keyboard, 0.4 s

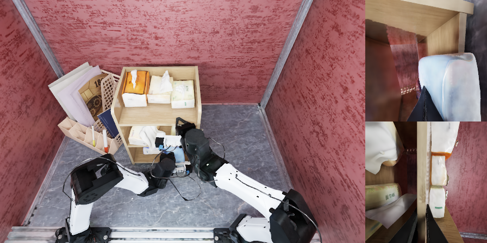R -16 587 488, -35 9 93, -3 -100 9, 14. L -56 834 486, 22 35 91, -7 94 -34, 0. Camera 905, 0 77 64, 100 0 0

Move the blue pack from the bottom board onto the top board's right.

R> x4 L> a1 r31 s1 j1
